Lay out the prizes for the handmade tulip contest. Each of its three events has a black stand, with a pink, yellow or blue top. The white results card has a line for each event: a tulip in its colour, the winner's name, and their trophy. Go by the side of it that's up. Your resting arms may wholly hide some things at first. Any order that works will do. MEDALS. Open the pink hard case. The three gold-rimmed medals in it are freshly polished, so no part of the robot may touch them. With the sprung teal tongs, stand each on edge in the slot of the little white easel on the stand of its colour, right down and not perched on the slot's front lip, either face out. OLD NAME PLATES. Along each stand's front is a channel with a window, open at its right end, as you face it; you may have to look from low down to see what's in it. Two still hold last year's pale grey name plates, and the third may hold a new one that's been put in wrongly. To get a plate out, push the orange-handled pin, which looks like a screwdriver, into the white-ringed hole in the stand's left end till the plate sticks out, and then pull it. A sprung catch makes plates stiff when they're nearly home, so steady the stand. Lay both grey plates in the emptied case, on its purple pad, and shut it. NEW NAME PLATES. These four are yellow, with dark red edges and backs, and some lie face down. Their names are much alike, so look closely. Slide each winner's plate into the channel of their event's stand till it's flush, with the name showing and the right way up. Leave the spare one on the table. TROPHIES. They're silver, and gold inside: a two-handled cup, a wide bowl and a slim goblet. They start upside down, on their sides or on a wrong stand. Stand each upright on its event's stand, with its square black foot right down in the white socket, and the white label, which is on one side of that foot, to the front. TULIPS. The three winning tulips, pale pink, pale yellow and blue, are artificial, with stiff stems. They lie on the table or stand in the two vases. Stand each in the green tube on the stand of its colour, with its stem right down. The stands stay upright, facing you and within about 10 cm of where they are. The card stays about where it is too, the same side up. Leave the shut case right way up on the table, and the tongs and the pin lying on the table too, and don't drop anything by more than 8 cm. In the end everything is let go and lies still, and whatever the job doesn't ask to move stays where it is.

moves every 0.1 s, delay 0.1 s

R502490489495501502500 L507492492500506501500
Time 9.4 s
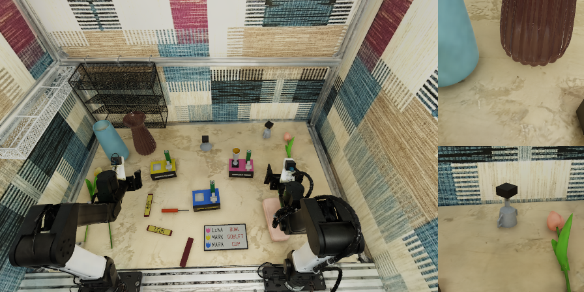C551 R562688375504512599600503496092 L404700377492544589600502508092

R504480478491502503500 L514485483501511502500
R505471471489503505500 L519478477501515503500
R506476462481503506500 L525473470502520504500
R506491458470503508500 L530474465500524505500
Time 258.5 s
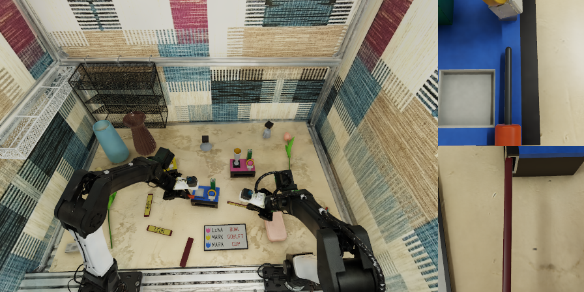C551 R527704337433571521522492597003 L468709352558581493488500401013

R494481481498508514497 L470491482500494496490
R488476487499510515497 L474495480501494494490
R482473492499511517497 L477499479502494494490
R482478495498510515497 L480500480502495494490
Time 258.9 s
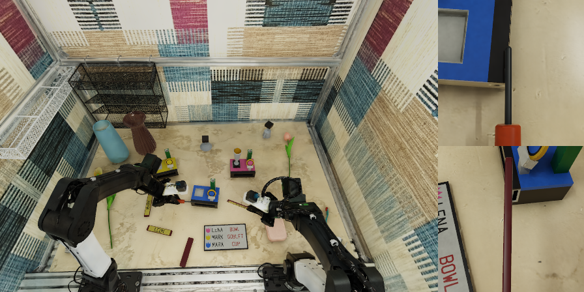C551 R526695332426560530531491594003 L457712345558581496496497400013

R477476501500510515497 L488494489504496493490
R474475509500512515497 L495486499508497491490
R475476511500513514497 L498484501508498491490
R475472519503516514497 L500486501507499491490
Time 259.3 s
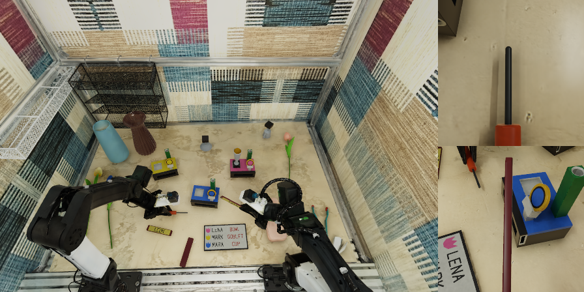C551 R517686330420548535537494593003 L450717337557582496502494400013

R475471525504518515497 L503488503506499491490
R474472527504519515497 L505489504506500491490
R474471531505520516497 L506489506506500491490
R473468534506521517497 L508489508506500491490
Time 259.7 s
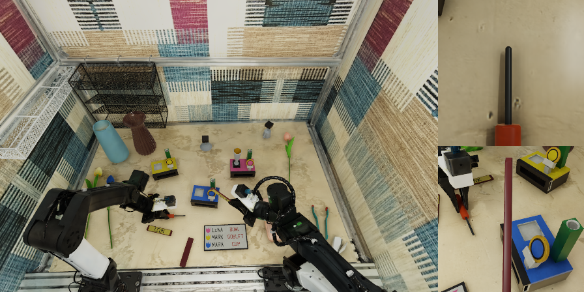C551 R508678332418537543545497589003 L448719335557582498504495400013

R474468534507521517497 L508490509505500492490
R473465534509522519497 L507494508504500492490
R472458535511523522497 L506498507503500493490
R477456533512521522497 L506499505503500494490
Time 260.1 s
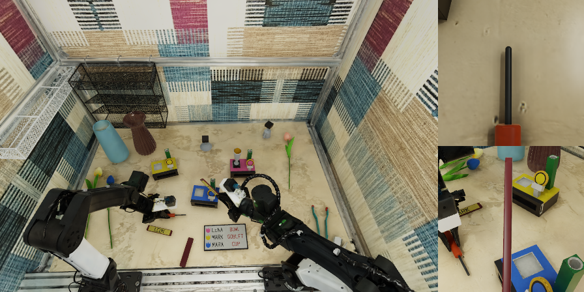C551 R497676338420530552555502583003 L449719336560580500503498400013

R478454533512523524497 L504499503502500495490
R478451533514524527497 L503499501501500496490
R479457528514524530497 L501499500
R486463524514525531497
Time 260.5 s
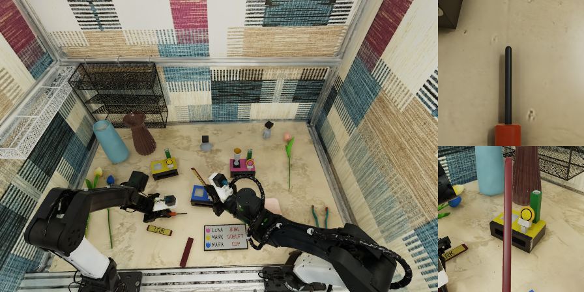C551 R487672344426516565566504575003 L450719337562579502503500400013

R498465518512521527497 L501499500500500497516
R507462514510516522497 L501499500500500497516
R512461511508512518497 L501499500499500498513
R510469507506508514497 L501498501
